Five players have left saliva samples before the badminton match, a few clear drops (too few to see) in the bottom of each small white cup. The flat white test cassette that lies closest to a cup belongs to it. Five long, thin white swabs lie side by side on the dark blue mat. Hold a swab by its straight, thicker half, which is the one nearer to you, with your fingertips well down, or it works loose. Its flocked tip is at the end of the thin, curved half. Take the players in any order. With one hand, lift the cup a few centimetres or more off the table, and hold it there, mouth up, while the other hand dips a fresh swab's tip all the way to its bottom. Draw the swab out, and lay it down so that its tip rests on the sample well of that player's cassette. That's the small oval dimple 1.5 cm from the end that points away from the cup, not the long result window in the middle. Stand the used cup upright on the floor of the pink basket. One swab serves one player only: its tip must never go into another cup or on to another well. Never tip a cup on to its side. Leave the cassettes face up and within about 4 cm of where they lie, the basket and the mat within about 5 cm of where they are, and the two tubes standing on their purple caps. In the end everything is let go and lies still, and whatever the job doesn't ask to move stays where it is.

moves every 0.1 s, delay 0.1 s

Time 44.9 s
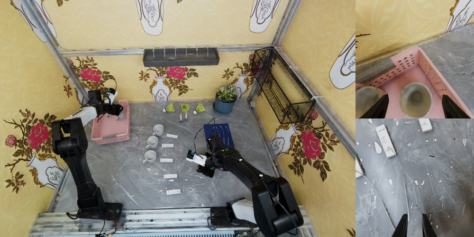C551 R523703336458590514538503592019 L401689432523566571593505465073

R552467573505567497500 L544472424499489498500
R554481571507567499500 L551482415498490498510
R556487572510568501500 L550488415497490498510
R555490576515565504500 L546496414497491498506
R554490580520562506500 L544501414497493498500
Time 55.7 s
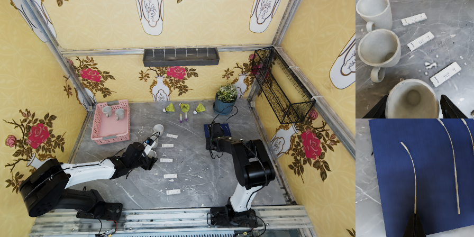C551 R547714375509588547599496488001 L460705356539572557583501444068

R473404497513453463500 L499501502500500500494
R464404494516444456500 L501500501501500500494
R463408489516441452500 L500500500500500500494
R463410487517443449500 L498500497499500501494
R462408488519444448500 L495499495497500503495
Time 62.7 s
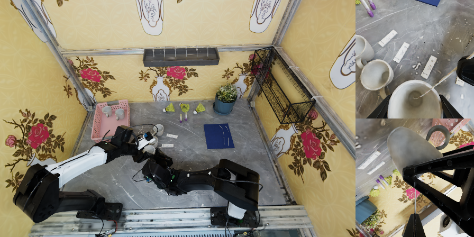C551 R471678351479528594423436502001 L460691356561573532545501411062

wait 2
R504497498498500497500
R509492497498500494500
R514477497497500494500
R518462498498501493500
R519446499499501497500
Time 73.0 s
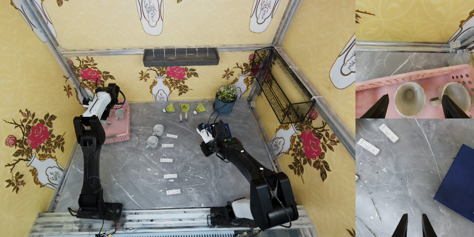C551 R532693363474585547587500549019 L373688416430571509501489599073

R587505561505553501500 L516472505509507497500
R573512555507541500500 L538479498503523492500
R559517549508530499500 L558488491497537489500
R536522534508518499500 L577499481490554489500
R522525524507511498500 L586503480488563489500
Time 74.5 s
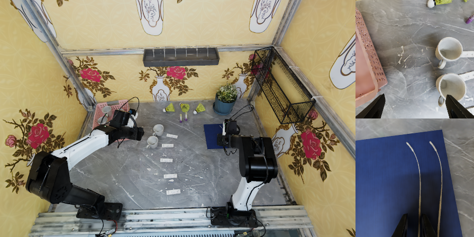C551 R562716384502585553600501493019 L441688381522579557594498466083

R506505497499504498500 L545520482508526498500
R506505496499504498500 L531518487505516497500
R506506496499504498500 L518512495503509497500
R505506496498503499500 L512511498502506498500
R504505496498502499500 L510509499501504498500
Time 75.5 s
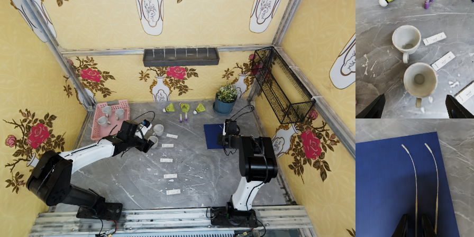C551 R563716385505584554600500490019 L454695374537576553581502441083

R500505495 L505503499
R501505495 L504499501
R500505495 L502499501
R501505496
R500505495
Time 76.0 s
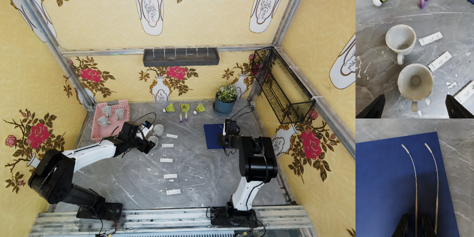C551 R563716385505584554600500490019 L456696374540575552579500439083

R501505496 L498501499
R500505496 L498501499
R501504496
R500504496
R500505496
R500505496
R501504496
R500505498498500500488 L502502504501499500500
R500505501498500500488 L506503510502499499500
R499505500497500500494 L510510514
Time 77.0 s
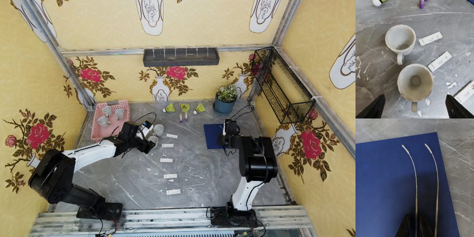C551 R563716385505584555600501491010 L456697374540576552579500439083

R500505499497500499500 L513513518503499499500
R500505499497500500494 L514512519503500499500
R500505498497500500494 L514508519504500498500
R501503497497500500500 L512501517504499498495
R500501497497500500500 L511495515504499498495
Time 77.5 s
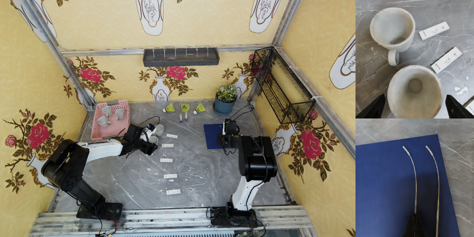C551 R563716386505583555600500491001 L458707376538579548579500438082

R500501497496500500500 L510490514505499498494
R500501496496500500500 L508488513505499498494
R499495491494500500500 L507489511505499498494
R499489486492500500500 L506490511504499498494
R496467485493494494500 L506490511504499498494
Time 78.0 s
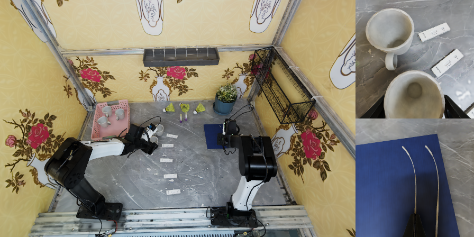C551 R563716385506584554600500490001 L459708377539578549578500438072

R492445484495487489500 L506490510504499498494
R476423489501470475500 L505491509504499498494
R461404501509455464500 L503494506502499499494
R445398505514443456500 L501498503501499499494
R440400502515440453500 L500499501500499500494
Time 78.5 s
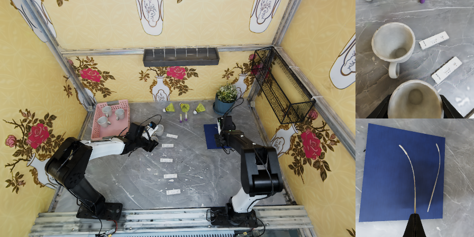C551 R557701377513586549595475518001 L460705379540576552578501438062

R439404498515441450500 L499500497498499501494
R439405497516443449500 L497498495497500501495
R437404500520447450500 L497491492496502502495
R435402501524450451500 L497484489495504503507
R434413500528456454500 L500478482494517504500
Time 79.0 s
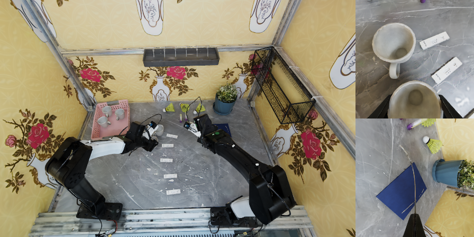C551 R531675374515570570528429564001 L460705379538577550579501438061

R432423498530460456500 L504472476494531504500
R433437495530465457500 L507465481498540501500
R434448493530468458500 L505463487501543498500
R431464493526474461500 L502470491503542495500
R427475494523478466500 L502479492504540493500
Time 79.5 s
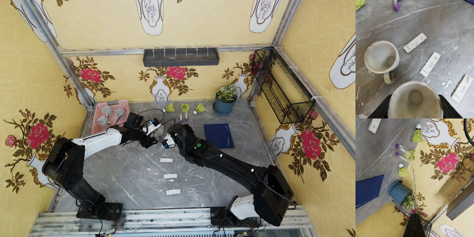C551 R504661370505544590449423540001 L463694378550579535555502416061

R431480499518483479500 L499494494501528495500
R437479502514487491500 L496503496498517497500
R451470509511493502500 L497502494497509497500
R457464511510495509500 L499497494498506497500
R470462509509497511500 L500494494498505497500
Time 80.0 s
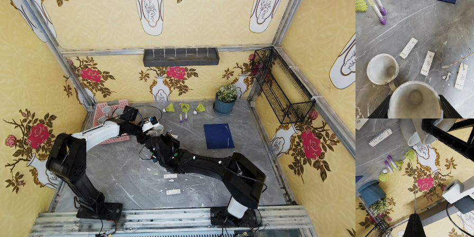C551 R482668369499535594419444520001 L462692379559577524534503406061

R479464505508497511500 L500494494498504497500
R484465503507497511500 L500495495498503497500
R485465502507497511500 L500496494498503497500
R485466502506497511500 L500497495498502498500
R485466502506497511500 L500497497
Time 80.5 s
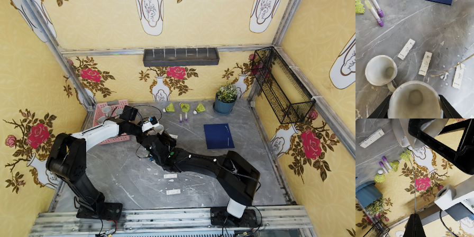C551 R479667370499533594420443519001 L462692379561577521531502405061

R487469501506498510500 L500497498
R491478500504498508500 L500497500
R497487499502498504500 L500498500
R500491499
R501493499 L500498501
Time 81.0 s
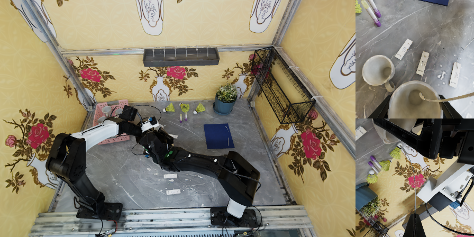C551 R475661371495529596424437515001 L462692378562576519530500405061

R500496500
hold
hold
hold
hold
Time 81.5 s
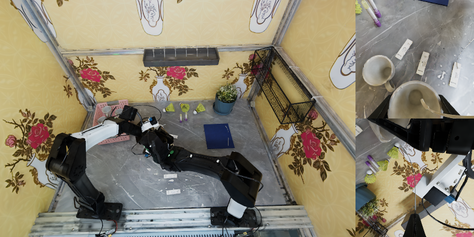C551 R475659370493528596425435513001 L462691378562576520530500405061

R501502501
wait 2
R500503501501501501500
R499505501502502503500
R496514502502502503500
R495524502501502503500
R494538502
R493548501
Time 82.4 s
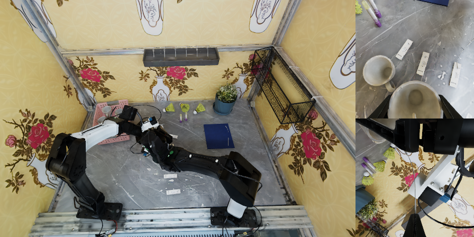C551 R474659371492525596428432512001 L462691378562576520530500405061

R494548500499501498500
R494545499
R496537498500501498500
R497533498499501498500
R500527497499501497500
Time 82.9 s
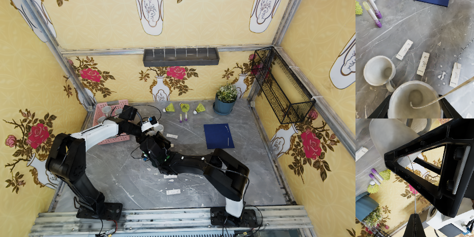C551 R471672372492527596426433512001 L462691378562576520530501405061

R502524497499502497500
R503521496499502497500
R503519496499502497500
R504519496499502497500
R504518497499502497500
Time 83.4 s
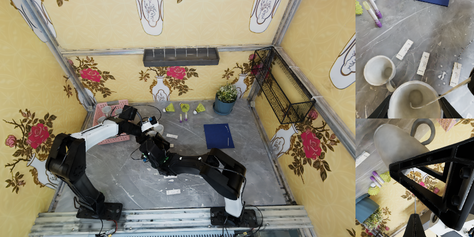C551 R470674372491527596426433512001 L462691378561576520530501405061

R504519497499502497500
R505519497498502497500
R504517497498502497500
R503510498
R502503499
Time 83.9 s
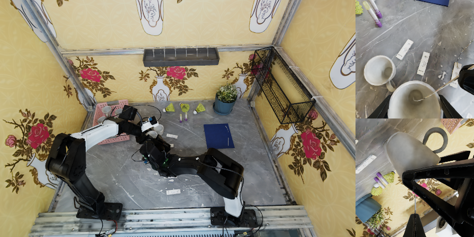C551 R471678371493528596425435514001 L462691378561576520530501405061

hold
R501502500
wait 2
R504496498499500497500
R508491497498500495500
R513475496497500494500
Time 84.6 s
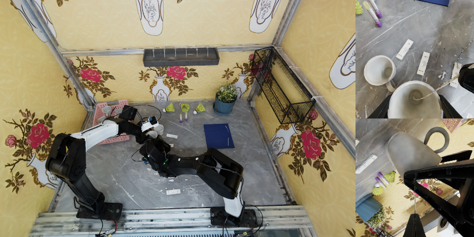C551 R471679371494528596426435514001 L462691378561576520530501405061

R518460495497500494500
R520444496499501497500
R520433497501501501500
R523441496502501505500 L493495499497497501500
R529453494502501507500 L487490496494494502500
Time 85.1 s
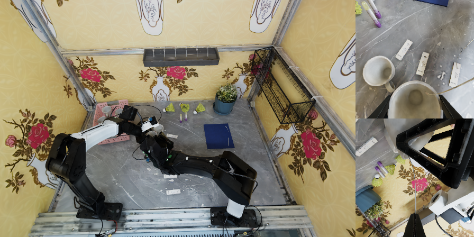C551 R476666368495530595423438516001 L462691378562576520530501405061

R537478488493501514500 L470475508494483503500
R541500482484500521500 L456462521494474504500
R534514482473502536500 L442455540498465502500
R523520485466505549500 L434457551501461501500
R513531490461512557500 L430476550500460500500
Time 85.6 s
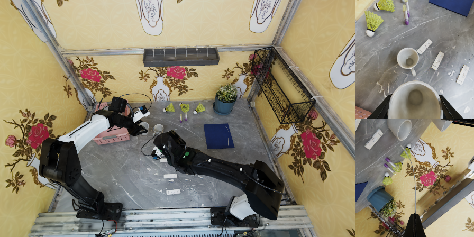C551 R490661365491541591441425528001 L449677387554577535553502415061

R508543491458516561500 L429492547499460500500
R507557490455522561500 L429506548499460498500
R507564489452527561500 L429513554502460497500
R506563489450533559500 L432524554503464497500
R503562489449536557500 L436531551503467497500
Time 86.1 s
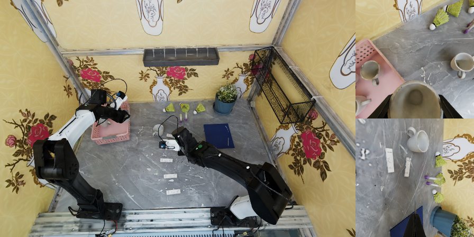C551 R500682364478571567509433574001 L420673405531575559587503451061

R503556494454536550500 L453534536501477498500
R503548499459534544500 L468535523498485499500
R500534504474524531500 L484527512498492499500
R498524506486514520500 L492522506497495500500
R495512502494506512500 L495518503498497500500
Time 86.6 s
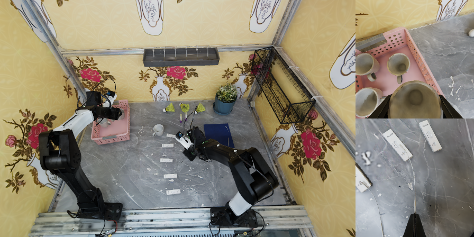C551 R508708362468587538565491576001 L405681415517574565596501472061

R493504501497501508500 L496517502498497500500
R492497502500499507500 L496518502497498500500
R493495502501499506500 L497518501497498500500
R494495502501498505500 L497518501497498500500
R494495502500498505500 L497516501497498500500
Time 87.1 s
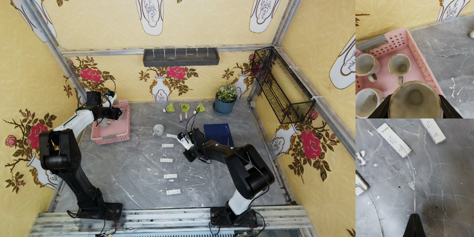C551 R507712362466587536568497573001 L405682415517574565596502474061

R494494502500498505500 L497512500
R494494502500498505500 L498505500
R495494503501499504500
R497495503501499503500
R498496503
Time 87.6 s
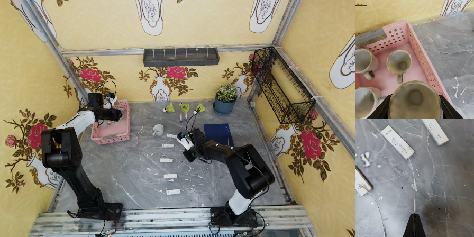C551 R506711361463586535567500574001 L404685415516576563597501475061

R499497502
R499497502
R499498502
R499498502
R500498502
R500498502
R500498502
R500498501
hold
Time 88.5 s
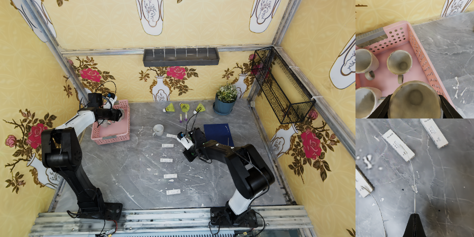C551 R506711362461585535567500574001 L404685415516576564597501475061

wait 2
R499499502502499501500 L500501503502500500500
R498500505503498502500 L499503505504501500500
R499504505503499501500 L499512506505500500500
R501510503 L499519506505500500500
R502515499 L500526505504501500500
R503520495 L500530506
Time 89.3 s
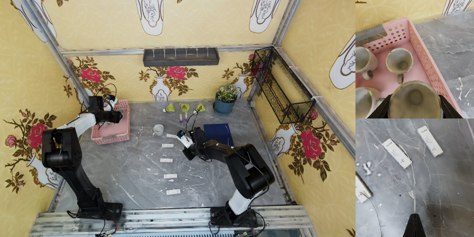C551 R505710365459583539567498574001 L404690415515574565597502476061

R504521492497499499500 L501531505501501500500
R504520491496499499500 L501529504
R504516491496499499500 L501522503500501500500
R504514491496500499500 L502517502
R503513491497500499500 L502511502500501500500
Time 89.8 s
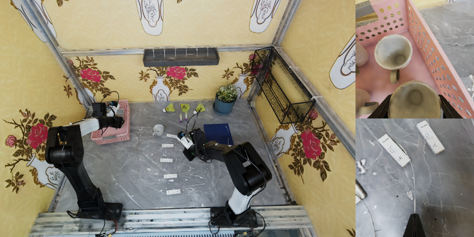C551 R505712365459583538567498575001 L404701414515575564597501476061

R503513491497500499500 L502508502
R503513491496500499500 L502506502
R503512491496500499500 L502506502
R503511492497500499500 L502506501
R502507494 L502506501
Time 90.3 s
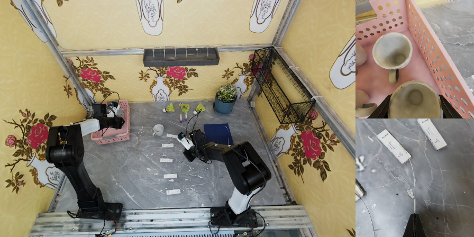C551 R506714364460584537567499575001 L404702415515575565597501476061

R500503497 L502505501
L502504500
L502501500
hold
hold
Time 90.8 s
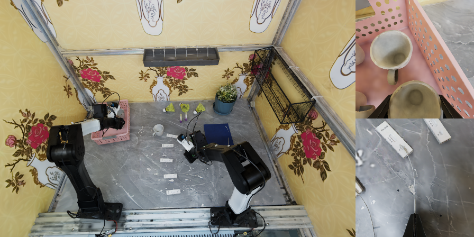C551 R506716362460584536566499575001 L404703415515575564597501476061

R500500500499500500514 L501500500500501500514
R500500501500500500509 L501500500500501500513
R500500500500500500506 L501500500500501500508
L501501499
L500501498
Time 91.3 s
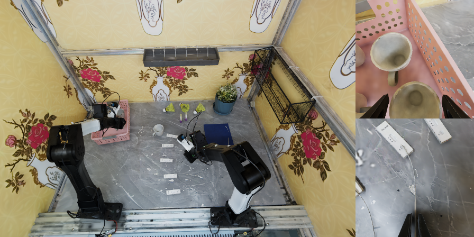C551 R506716362460584536566500575009 L404703415516574565597501475073

L500501498
L500501498
R500499501500500500511 L500500498
R500499501500500500511 L500499499
R501499498499500499507 L500489499502500500500
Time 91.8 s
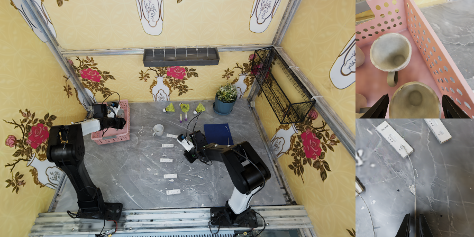C551 R506716362460584536566500575016 L404703415516574565597501475073

R502498496498500499500 L500478499504499500500
R507485492495501498500 L500467499507500500500
R511471488493502497500 L500457498509499500500
R528452498495513497500 L504453495508500500500
R544439509498523498500 L507456491506501500500
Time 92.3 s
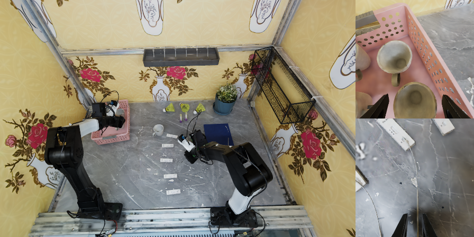C551 R508713360462587532567502574020 L404696415516571568597503475073

R571444524500538498500 L527469481499504500500
R588456534501547498500 L546480472493507500500
R601476534501552498500 L572488467490512501500
R605487531501553498500 L584492465488514501500
R603497532503550499500 L587493468491514502510
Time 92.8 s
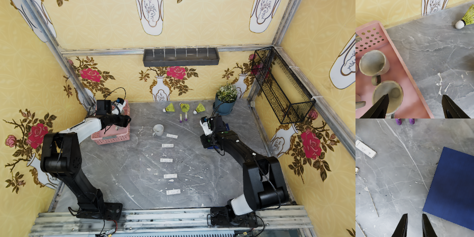C551 R536695373482585550594501533020 L421689408524574563593502463073

R598501536506546499500 L586490474494514502510
R577515533506534498500 L581497480497513502506
R558522527506523498500 L576506484499512502500
R533526519506512498500 L551521489498507502500
R517529513505506498500 L529528492497503502500
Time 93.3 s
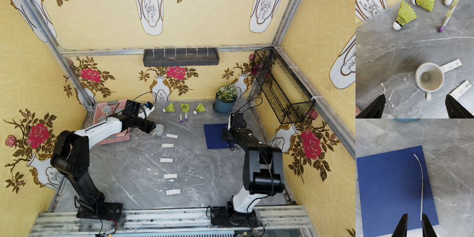C551 R567702383507585553599502485020 L458690397537578550579501439082

R508529504503503498500 L509517500
R505527500501503498500 L498508503500497501500
R505520500501502498500 L497503503500496500500
R505515502501502497500 L497502503500497500500
R505512501501502497500 L497502503500497500500
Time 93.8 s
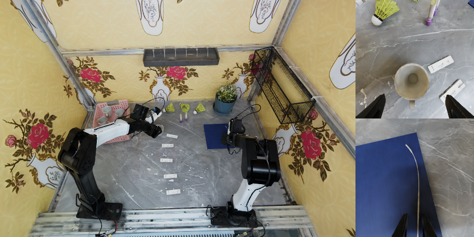C551 R569714383507585552599502483020 L464695394538580546576500435082

R505511499500502497500 L498502503500497500500
R505508497499503498500 L498502503500497500500
R505505497499503498500 L497502503500497500500
R505505496499502498500 L497502503500497501500
R505505496499502498500 L498502503
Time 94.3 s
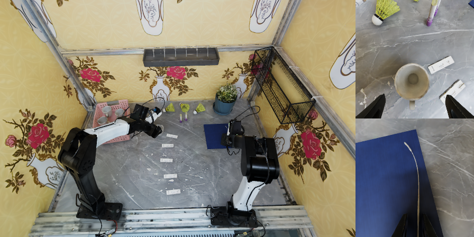C551 R569716383507585553599502483020 L464695395538580546577500436082

R505506496498502498500 L498501502
R504505496498502498500
R504506496498502498500
R504505496498502498500 L500498501
R504505496498502498500 L501498500
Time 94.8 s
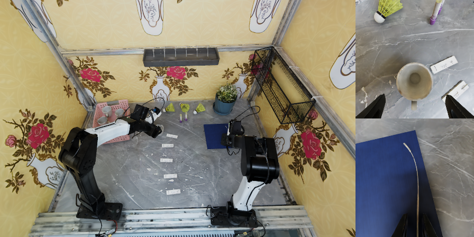C551 R569716384508584553598501483020 L463696395536581547578501438082

R503505495 L501498500
R502505495 L501498500
R501505495 L501498500
R500505495 L501498500
R500505495 L501498500
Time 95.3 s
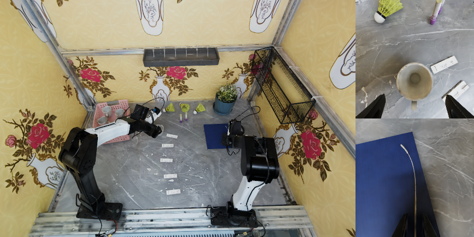C551 R570716384510584554598500481020 L463696395536581547578501438082

R501505495
R500505495
R501505495
R500504495
R501504495
R500504495
R500504495
R500504498498500500488 L503501505502499499500
R500505500498500500488 L505503510503499498500
R500504500498500500493 L508510514502499498500
R500504500 L510520516
R500504500498500500494 L510524514
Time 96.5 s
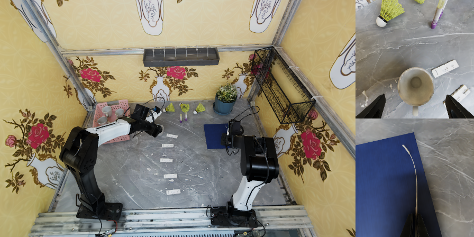C551 R569716384510584554598500482005 L464697398537579549579501438082

R501504500498500500495 L509524511499500500500
R501502500 L507516508500500500495
R501500500 L507510507500500500495
L505505504501500500494
L505504502500501500494
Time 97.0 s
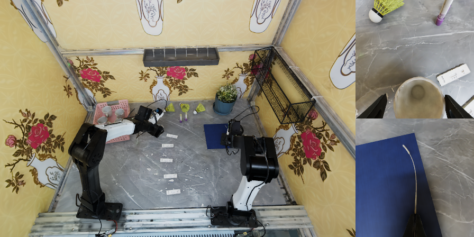C551 R569716384510584554598500482001 L466704401536580548579501439078

R500498497497500501500 L504505501500501500494
R500497495496500501500 L504505500500501500494
R499484490494498500500 L504505500500501500494
R496471486493496499500 L503506500499501500494
R487446490496484488500 L502505500499500500494
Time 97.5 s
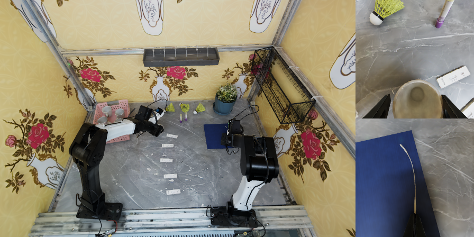C551 R570716383512586550598498481001 L466704401537580548579501439067

R478423499502471477500 L501503500499500500494
R461407512508456465500 L501501499500500500494
R447396524514445458500 L501499500500500500494
R438395524515441453500 L500499499500500500494
R436398521515441451500 L499497497499500501495
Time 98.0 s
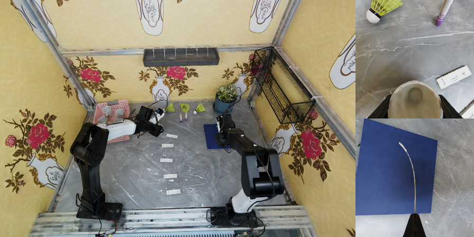C551 R559698377521585548590464523001 L467705401536580547579501438061

R435398519516444450500 L499491495498500501495
R434395519518447451500 L498485493497501502507
R431396519522452452500 L499482485495512504500
R429397519526456455500 L500479477493524507500
R428413515527461456500 L501471476494539506500
